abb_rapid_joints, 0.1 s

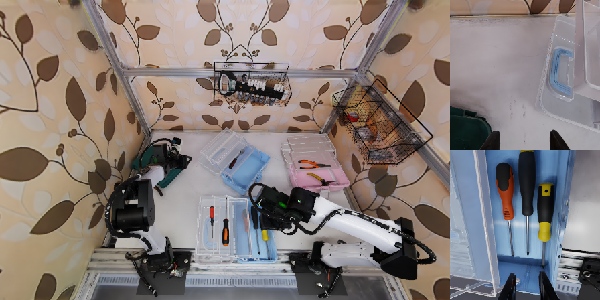R joints 63 72 63 -71 -1 62, 104 -98 153, 7 18 -98, 2 -98 -17, 17. L joints 6 97 55 -1 29 7, 445 268 114, 70 -42 -58, -35 -91 23, 40. Camera -130 60 882, 64 1 -77, 1 -100 0
T_ROB_R: MoveAbsJ [62.6,71.6,63.4,-71.2,-1.3,61.8], vmax, fine, tool0;
T_ROB_R: g_MoveTo 16.7;
T_ROB_L: MoveAbsJ [5.6,96.9,55.4,-0.7,29.3,7.0], vmax, fine, tool0;
T_ROB_L: g_MoveTo 40.5;

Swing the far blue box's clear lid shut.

T_ROB_R: MoveAbsJ [55.5,68.1,64.4,-71.8,-0.2,47.5], vmax, fine, tool0;
T_ROB_R: g_MoveTo 16.6;
T_ROB_L: MoveAbsJ [6.9,106.0,70.9,-19.8,39.2,16.4], vmax, fine, tool0;
T_ROB_L: g_MoveTo 40.1;
